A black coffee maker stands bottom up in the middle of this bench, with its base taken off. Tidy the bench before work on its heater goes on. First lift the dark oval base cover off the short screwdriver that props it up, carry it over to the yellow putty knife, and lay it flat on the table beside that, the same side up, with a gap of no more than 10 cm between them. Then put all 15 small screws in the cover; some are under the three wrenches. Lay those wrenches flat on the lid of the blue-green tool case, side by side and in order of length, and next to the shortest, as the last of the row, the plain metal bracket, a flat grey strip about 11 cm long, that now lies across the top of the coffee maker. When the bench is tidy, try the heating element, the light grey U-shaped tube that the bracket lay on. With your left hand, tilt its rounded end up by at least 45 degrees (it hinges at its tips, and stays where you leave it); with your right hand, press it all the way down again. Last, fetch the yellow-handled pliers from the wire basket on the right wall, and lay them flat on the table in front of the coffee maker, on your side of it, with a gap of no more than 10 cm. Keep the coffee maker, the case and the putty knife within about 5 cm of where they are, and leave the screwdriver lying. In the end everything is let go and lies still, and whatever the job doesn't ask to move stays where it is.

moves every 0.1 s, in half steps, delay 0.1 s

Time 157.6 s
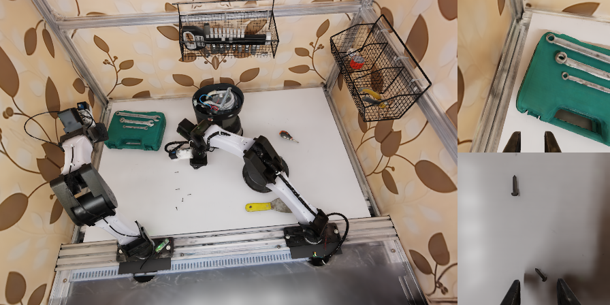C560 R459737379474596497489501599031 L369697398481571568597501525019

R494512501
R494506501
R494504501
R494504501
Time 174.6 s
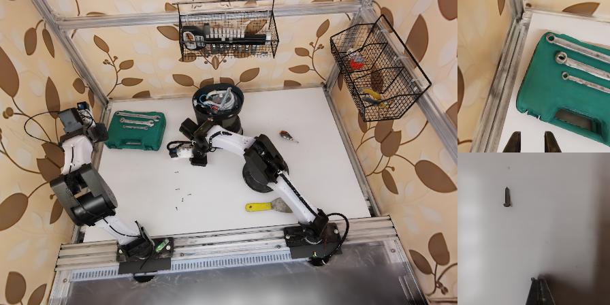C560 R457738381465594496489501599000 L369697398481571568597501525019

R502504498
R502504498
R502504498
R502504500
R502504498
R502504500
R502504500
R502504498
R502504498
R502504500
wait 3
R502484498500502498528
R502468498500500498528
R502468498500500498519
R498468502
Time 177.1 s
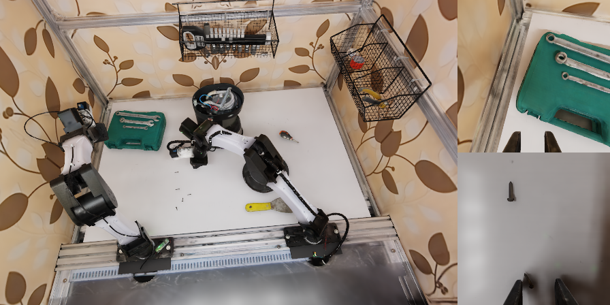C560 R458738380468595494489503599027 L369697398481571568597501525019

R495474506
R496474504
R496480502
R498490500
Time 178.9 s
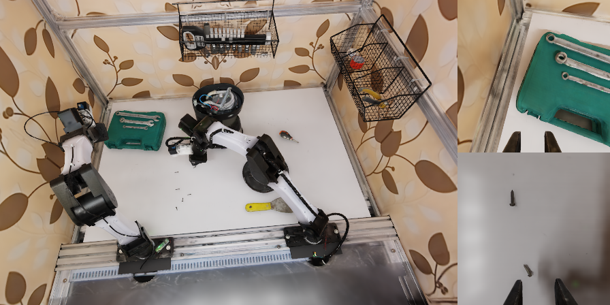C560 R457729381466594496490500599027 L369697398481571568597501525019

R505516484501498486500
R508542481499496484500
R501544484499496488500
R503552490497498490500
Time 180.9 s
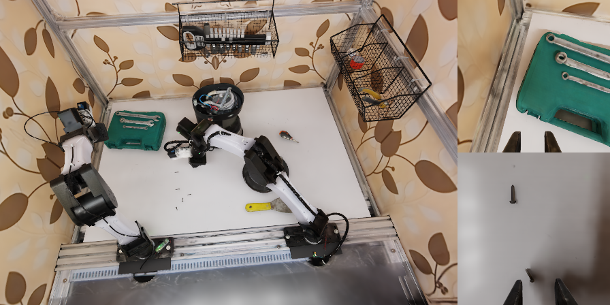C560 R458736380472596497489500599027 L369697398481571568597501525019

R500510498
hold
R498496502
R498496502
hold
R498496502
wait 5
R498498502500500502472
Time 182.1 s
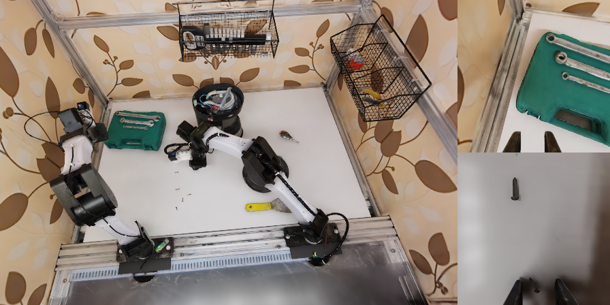C560 R458739379473596496489501599027 L369697398481571568597501525019

R500498500500500502472
R500498500500500500490
hold
hold
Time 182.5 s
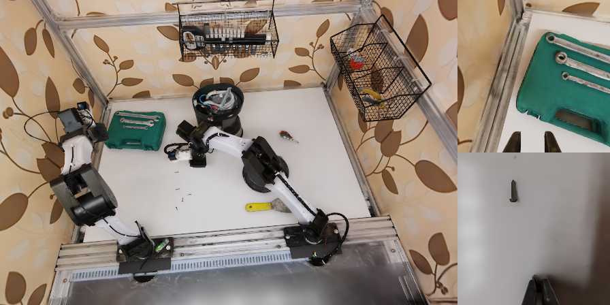C560 R458739379473596497489500599005 L369697398481571568597501525019

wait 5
R502470498
R502442498
R513424489
R526422478498502498496
R554444457497502494496
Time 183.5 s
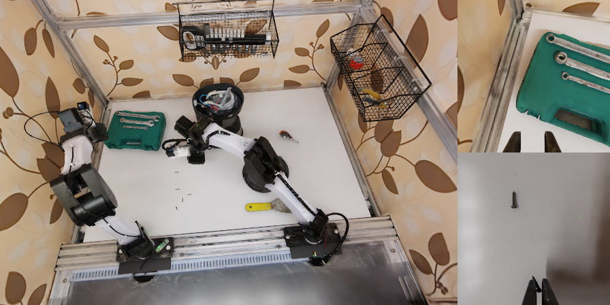C560 R458732379473596497489500599005 L369697398481571568597501525019

R565448444
R575452446502502498496
R566456462508504505496
R566466482509504507496
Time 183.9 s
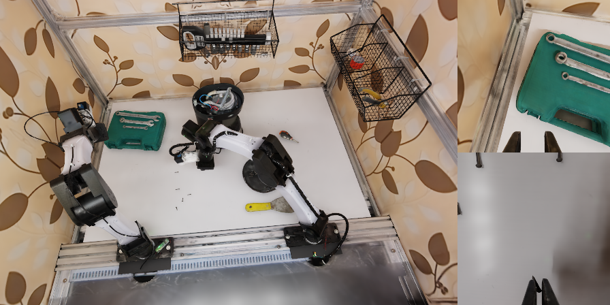C560 R470729370479598492489505599005 L369697398481571568597501525019

R571476492509504507496
R576478503510504505496
R581478511510504505496
R585478514510502505496
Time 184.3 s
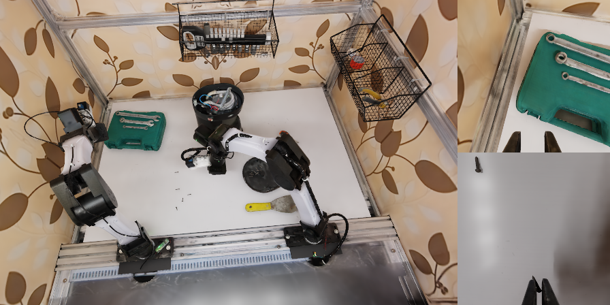C560 R483728365481598493491505599005 L369697398481571568597501525019

R585478510510500505496
R586480506508498505496
R586482504508498503496
R586484502508498503496
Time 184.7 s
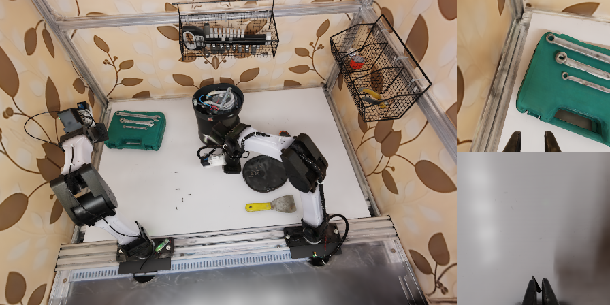C560 R497727366481598494493504600005 L369697398481571568597501525019

R588486500508498503496
R591488498508496501496
R591490498508496501496
R560490499506496501496
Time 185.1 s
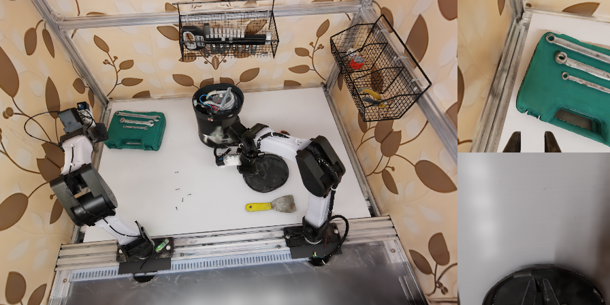C560 R511727365482598495495504600005 L369697398481571568597501525019

R554498497506496501496
R551504496506496501496
R557510491
R542502498
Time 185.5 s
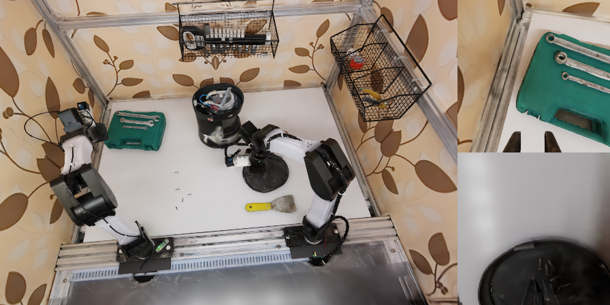C560 R519729364483598495495504600005 L369697398481571568597501525019

R524506502506496503496
R512512501506496503496
R512518499
R512520497
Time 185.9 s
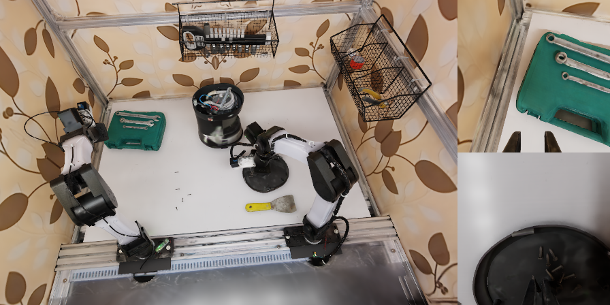C560 R521730365483598496494503600005 L369697398481571568597501525019

R512518499
R512520499
R512522499
R512522497
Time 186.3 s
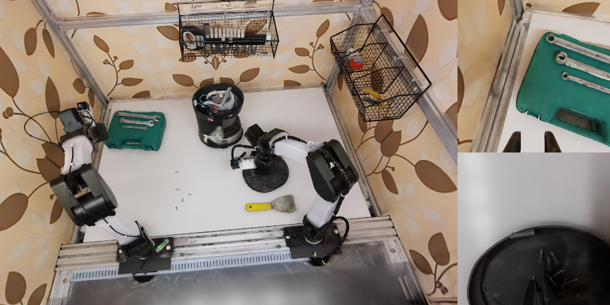C560 R522732365482598497494501600005 L369697398481571568597501525019

R512518497500500498514
R512514497500500498514
R512512495498500498511
R512512495
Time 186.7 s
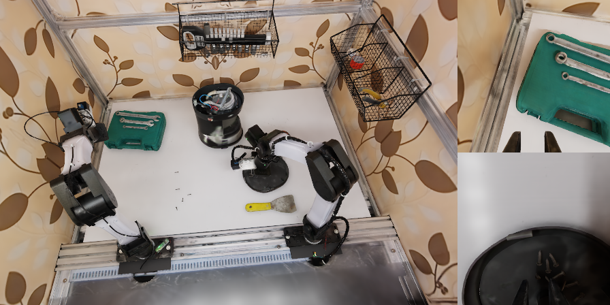C560 R522733365482598499494500600017 L369697398481571568597501525019

R513512493
R513512493
R511510493
R506506497
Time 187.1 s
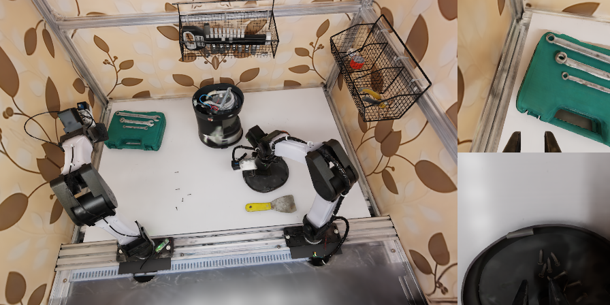C560 R523734365482598498494501600017 L369697398481571568597501525019

hold
hold
hold
hold
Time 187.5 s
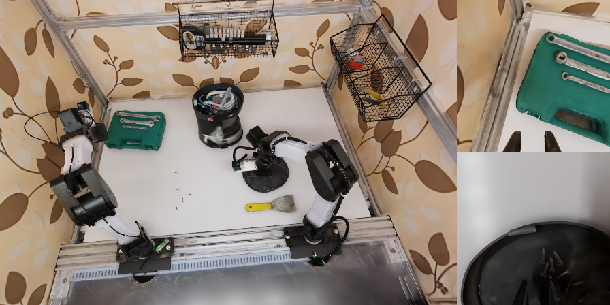C560 R523735365482598497494501600017 L369697398481571568597501525019

R496472498500500498508
R492444495500500498508
R467436491502502498505
R439436487
R420454477502504500500
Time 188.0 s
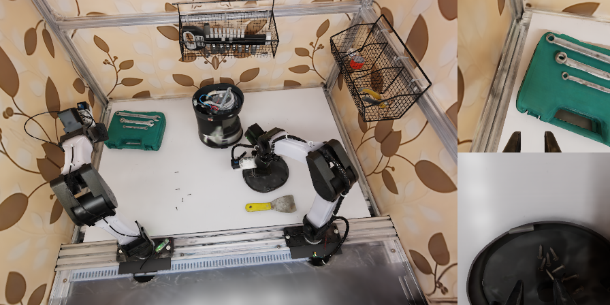C560 R521731365484599497493501600025 L369697398481571568597501525019

R414472472500508498500
R416488477498512496500
R416498477499512494500
R416498479499514494500
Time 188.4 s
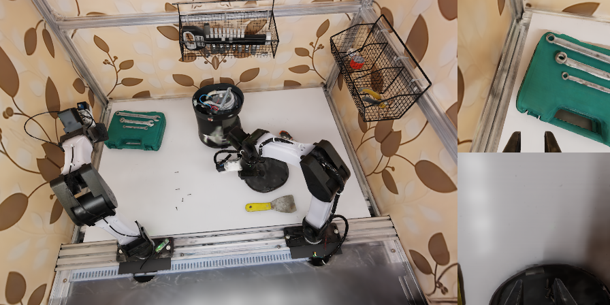C560 R507728361485599498491500600026 L369697398481571568597501525019

R413494480500514496500
R411492480500514498500
R414494478500512496500
R414494478500512496500
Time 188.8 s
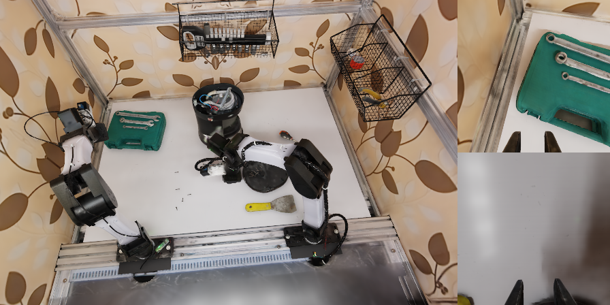C560 R493729357487599498493501600026 L369697398481571568597501525019

R414494476500512496500
R416494477500512496500
R416494475500512496500
R416496475501510494500
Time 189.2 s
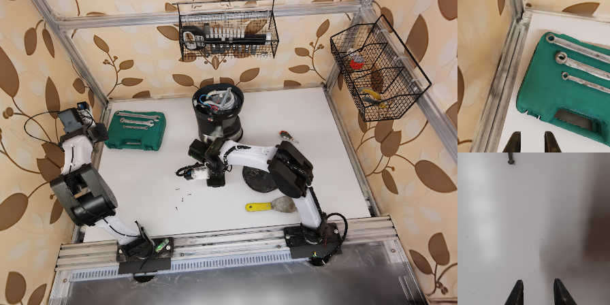C560 R477729354489599499495500600026 L369697398481571568597501525019

R418498473499510494500
R424498473499510494500
R432498472499510494500
R460496478499510494500
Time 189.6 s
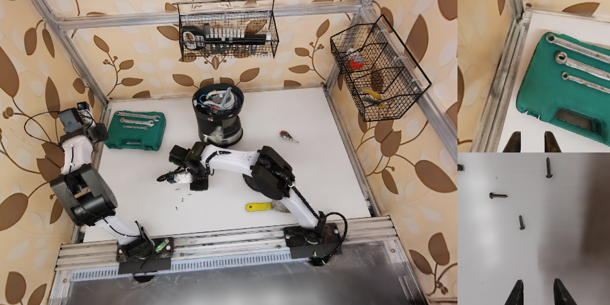C560 R465730351490599500496500600026 L369697398481571568597501525019

R468502481499508494500
R471508483499508494500
R473510488501506494500
R479518486500506496500
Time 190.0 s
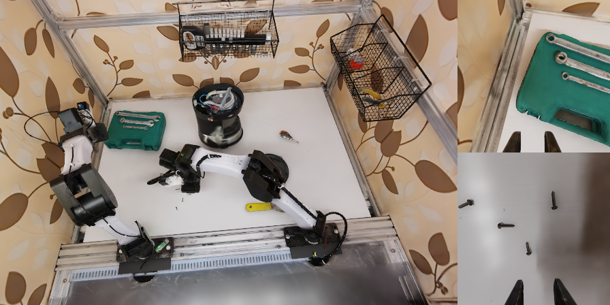C560 R457732349491600500498500600026 L369697398481571568597501525019

R487518485
R487518489
R489512491
R489514493
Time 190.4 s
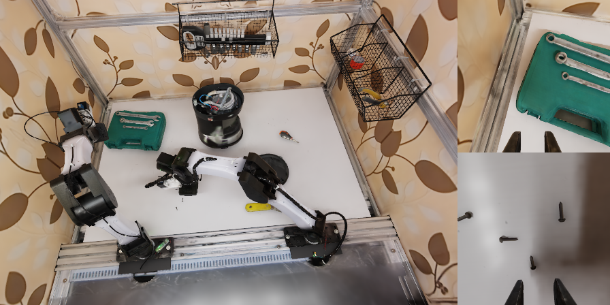C560 R457735348494600499499501600026 L369697398481571568597501525019

R487512493
R486514495
R489516493
R493522491
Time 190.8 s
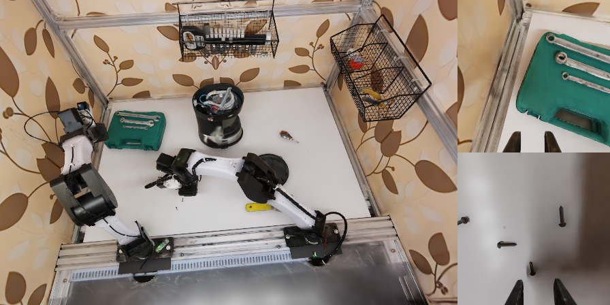C560 R456736348493600499499501600026 L369697398481571568597501525019

R495524492
R495520492
R493514491
R493510491
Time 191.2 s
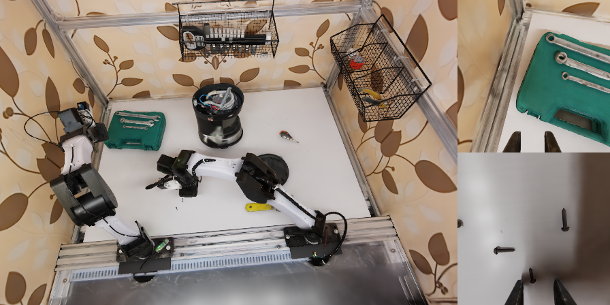C560 R456738348493600499499501600026 L369697398481571568597501525019

R495508492
R495508492
R497508492
R497508492
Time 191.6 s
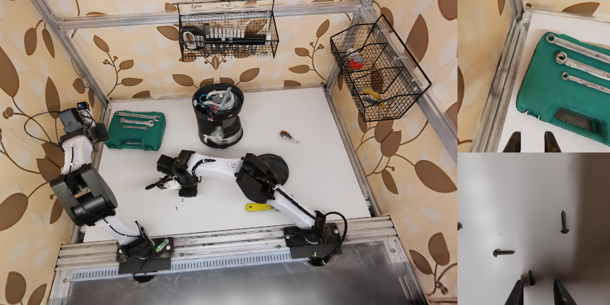C560 R456738348493600500500500600026 L369697398481571568597501525019

R497504494
hold
hold
hold
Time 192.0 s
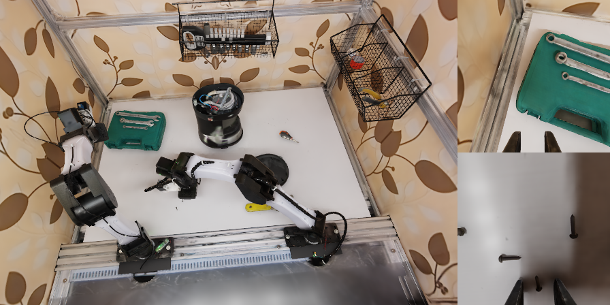C560 R456739347493600499500501600026 L369697398481571568597501525019

hold
hold
R500498502500498500474
R500498502500498500474
R500498502500500500491
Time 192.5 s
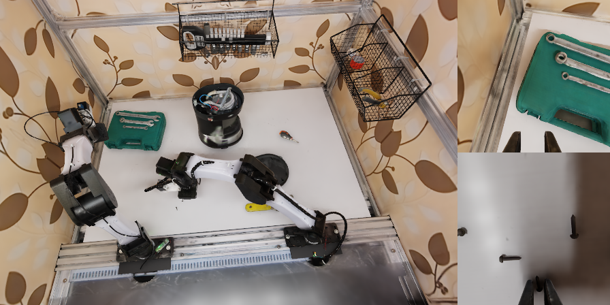C560 R456739347493600499500501600004 L369697398481571568597501525019

hold
hold
hold
hold
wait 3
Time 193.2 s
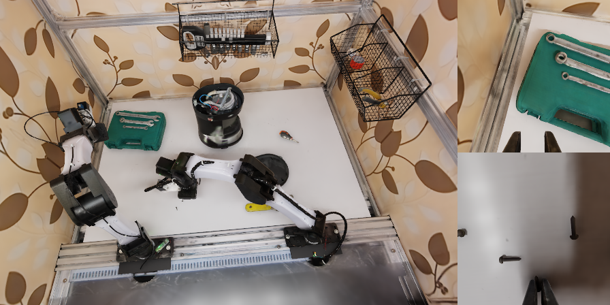C560 R455739347493600499500501600004 L369697398481571568597501525019

R502470500
R502442500
R514422503500508500497
R532418505500514500497
R564438508500520498497
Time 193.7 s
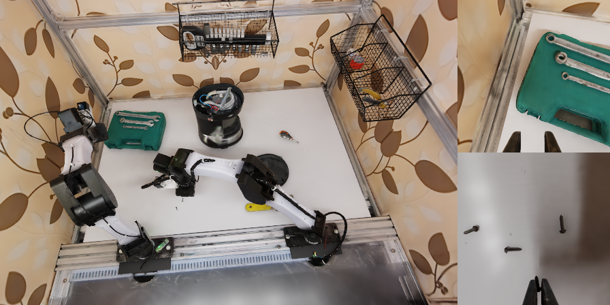C560 R455733347493600499502501600004 L369697398481571568597501525019

R583442513500522500497
R590446522504524504497
R580452527505526510497
R572464528507524513497
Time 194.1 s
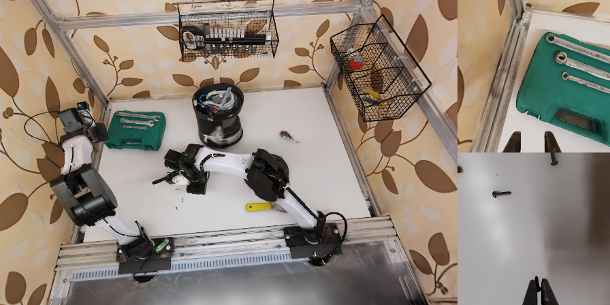C560 R471729349499600498513502599004 L369697398481571568597501525019

R570472526507524513497
R568474526507524513497
R570472526507524513497
R570472528509524513497
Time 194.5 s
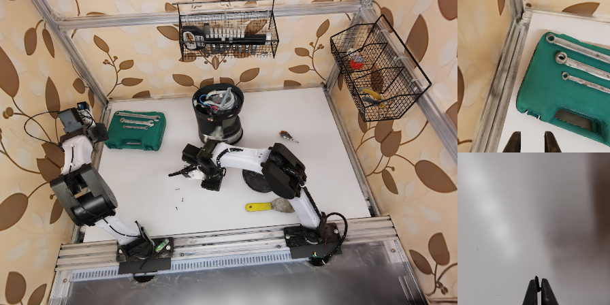C560 R484729352499600498525502597004 L369697398481571568597501525019

R572472526509522513497
R574476527509522513497
R574478527507522511497
R574480525507522511497
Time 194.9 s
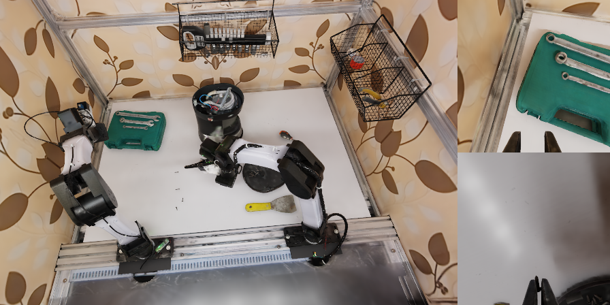C560 R498728356497600500536501593004 L369697398481571568597501525019

R574480525507522511497
R578482521507522509497
R576482521507520509497
R551484515507514509497
